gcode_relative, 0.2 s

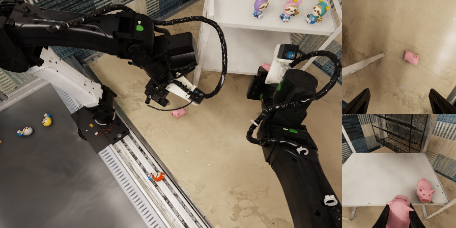R 399 35 216, 70 63 -34, 67 -74 0, 25. L 197 174 148, 31 -10 -95, -92 -27 -27, 81. Camera -22 -80 700, 27 33 -91, 78 -63 0

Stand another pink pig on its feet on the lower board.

T1 G91 G1 X0.0 Y1.0 Z-2.9 A-0.1 B0.0 C0.1 S21.3
T2 G91 G1 X2.3 Y-3.4 Z-16.9 A3.5 B0.9 C-7.1 S82.0
